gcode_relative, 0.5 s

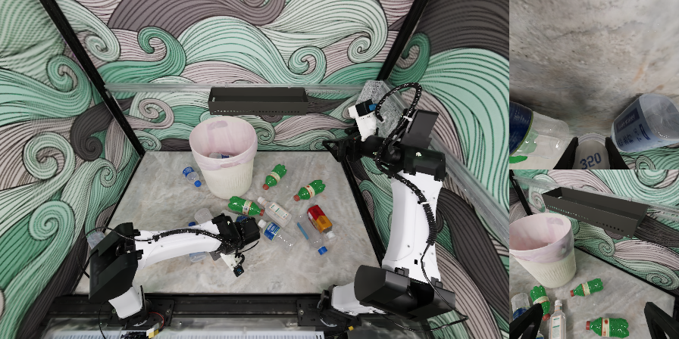R 392 -308 418, 77 53 -35, 57 -82 0, 94. L 206 65 68, 34 27 -90, -60 80 2, 28. Camera -59 -63 801, 65 0 -76, 0 -100 0

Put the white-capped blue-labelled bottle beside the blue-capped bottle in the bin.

T2 G91 G1 X3.6 Y-2.2 Z10.1 A-2.2 B-0.1 C2.0 S24.4
